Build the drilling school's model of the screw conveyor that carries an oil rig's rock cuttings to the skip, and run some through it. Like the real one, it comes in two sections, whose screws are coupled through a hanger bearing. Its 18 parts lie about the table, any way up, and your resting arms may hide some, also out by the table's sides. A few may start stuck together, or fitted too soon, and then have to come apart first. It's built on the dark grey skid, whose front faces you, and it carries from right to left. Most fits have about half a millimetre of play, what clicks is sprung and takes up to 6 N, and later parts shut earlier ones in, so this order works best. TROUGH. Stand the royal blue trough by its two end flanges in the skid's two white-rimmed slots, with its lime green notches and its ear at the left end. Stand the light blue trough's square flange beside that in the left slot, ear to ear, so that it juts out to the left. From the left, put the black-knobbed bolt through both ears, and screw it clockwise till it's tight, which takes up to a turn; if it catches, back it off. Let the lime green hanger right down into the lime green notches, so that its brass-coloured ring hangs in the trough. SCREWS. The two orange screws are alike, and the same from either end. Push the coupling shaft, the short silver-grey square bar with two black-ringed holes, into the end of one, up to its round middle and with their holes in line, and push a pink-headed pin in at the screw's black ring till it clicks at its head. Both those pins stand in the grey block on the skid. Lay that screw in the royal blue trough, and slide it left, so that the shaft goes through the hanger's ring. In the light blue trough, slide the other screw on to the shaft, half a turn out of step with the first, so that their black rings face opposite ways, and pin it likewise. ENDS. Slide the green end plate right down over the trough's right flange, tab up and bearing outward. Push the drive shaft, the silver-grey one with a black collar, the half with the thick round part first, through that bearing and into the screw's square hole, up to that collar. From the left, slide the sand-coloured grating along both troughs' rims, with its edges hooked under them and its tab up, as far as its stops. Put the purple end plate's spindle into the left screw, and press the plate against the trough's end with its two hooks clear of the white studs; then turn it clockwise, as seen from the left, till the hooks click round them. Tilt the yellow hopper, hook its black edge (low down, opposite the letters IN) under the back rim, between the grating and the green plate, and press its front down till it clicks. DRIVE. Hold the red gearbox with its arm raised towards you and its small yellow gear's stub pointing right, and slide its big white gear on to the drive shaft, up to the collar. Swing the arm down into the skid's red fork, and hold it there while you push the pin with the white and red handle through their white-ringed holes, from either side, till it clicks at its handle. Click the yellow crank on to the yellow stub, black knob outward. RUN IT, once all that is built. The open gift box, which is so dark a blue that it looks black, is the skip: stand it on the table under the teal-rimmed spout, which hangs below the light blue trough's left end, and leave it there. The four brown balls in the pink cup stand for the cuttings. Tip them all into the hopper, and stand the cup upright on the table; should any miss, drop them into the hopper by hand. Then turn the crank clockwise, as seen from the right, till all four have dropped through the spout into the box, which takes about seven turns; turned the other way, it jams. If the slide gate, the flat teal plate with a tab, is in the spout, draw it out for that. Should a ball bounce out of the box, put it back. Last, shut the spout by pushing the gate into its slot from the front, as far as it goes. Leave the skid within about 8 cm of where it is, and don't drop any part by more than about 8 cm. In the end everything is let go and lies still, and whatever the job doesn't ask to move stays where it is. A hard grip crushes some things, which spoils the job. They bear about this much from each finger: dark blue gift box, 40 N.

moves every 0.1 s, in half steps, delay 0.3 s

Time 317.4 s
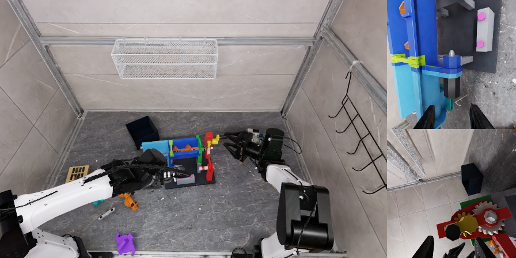C550 R532668379421518559503596474045 L471681350518578560509560420040

R487500513
R490500511
R496498507
R501496504
